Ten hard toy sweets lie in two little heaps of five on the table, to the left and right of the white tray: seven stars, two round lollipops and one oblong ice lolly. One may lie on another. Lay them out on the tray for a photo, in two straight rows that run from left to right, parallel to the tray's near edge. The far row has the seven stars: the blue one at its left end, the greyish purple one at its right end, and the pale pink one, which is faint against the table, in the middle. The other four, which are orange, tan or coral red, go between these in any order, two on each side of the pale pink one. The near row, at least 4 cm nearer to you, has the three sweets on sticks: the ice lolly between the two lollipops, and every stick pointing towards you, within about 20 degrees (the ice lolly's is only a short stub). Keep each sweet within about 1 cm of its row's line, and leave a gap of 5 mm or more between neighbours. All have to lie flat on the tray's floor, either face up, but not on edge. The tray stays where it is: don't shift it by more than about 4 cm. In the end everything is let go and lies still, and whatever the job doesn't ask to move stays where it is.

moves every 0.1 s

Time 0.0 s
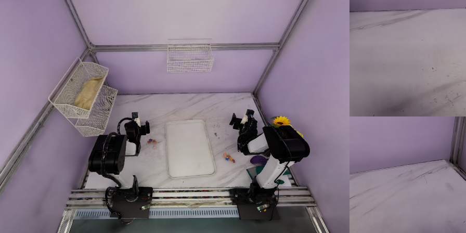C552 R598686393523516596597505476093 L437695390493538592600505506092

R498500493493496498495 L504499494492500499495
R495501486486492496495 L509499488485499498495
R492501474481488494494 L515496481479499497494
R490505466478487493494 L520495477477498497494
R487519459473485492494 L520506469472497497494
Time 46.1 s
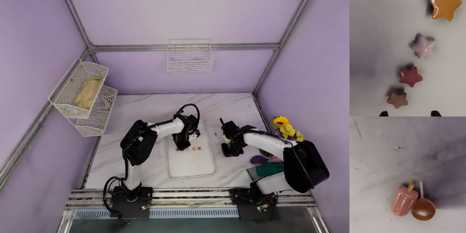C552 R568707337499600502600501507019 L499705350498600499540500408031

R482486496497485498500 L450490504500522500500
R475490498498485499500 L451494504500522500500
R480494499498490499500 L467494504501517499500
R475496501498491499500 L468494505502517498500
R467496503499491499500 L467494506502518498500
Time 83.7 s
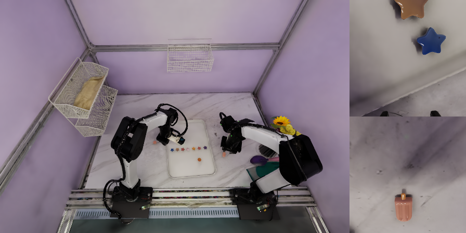C552 R568704342501600498593499463028 L476708361496600496459495409030

R497501500 L471489509504509497500
R497501500 L478489508504510497500
R498501500 L482490505504511497500
L482490505504510497500
L484489505504508497500
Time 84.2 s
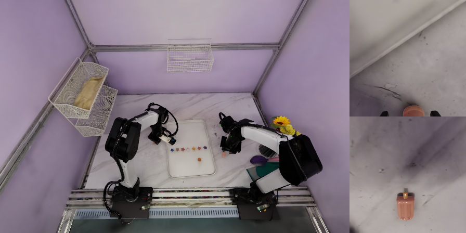C552 R567704342501600499593499464028 L467708363497600496450495414030

L487489505504507498500
L492489504504505498500
L493489503503506498500
L492488503503506498500
L490489503503507498500
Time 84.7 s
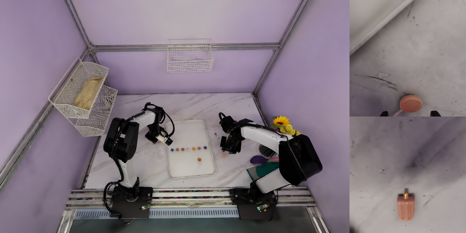C552 R567704342500600499593499463028 L463709364497600497443495418030

L490489503503507498500
L492489502503506498500
L495488502504504498500
L498488501504502498500
L499488501504501498500
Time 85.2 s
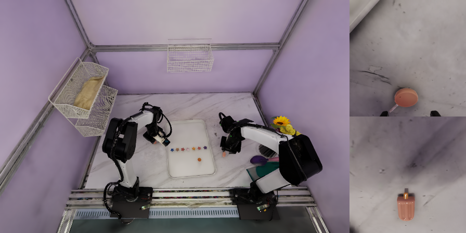C552 R567704342500600499593499463028 L461709364497600497438496422030

L499488502503500498500
L499489502503500498500
L499491501
L500494500
L500498498
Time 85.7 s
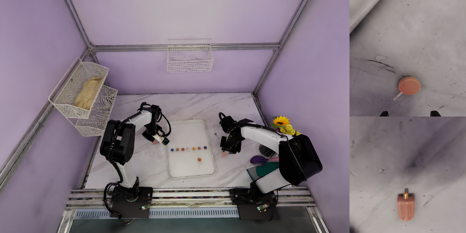C552 R567704342500600499593499463028 L461706365499600501438500422030

L501500498
L500501498
L501501498
L501500498
L501501498
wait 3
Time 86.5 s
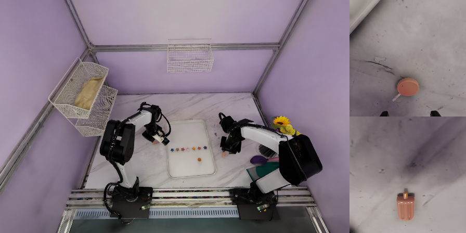C552 R567704342501600498593499463028 L461706365499600500438499422030

R499509500
R499515500
R499519500
R498515503
R498511505503501501500
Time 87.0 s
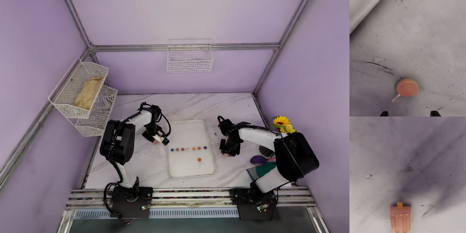C552 R567710340501600496593497464028 L461706365499600500438499422030

R498509506503501502500
R498509505
R498509504
R499509504
R499508504
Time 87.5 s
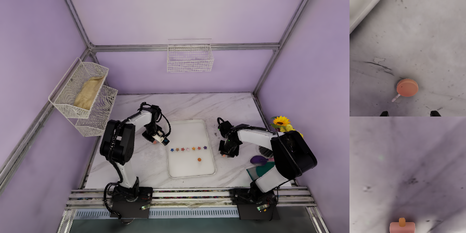C552 R567714341500600498593499464028 L461706365499600500438499422030

R499505504
R499503504
R500501503
R500501503
R500500503
R500501503
R500501503
R500500503
R499500503
R499501502501500500495
R499501502501500500495
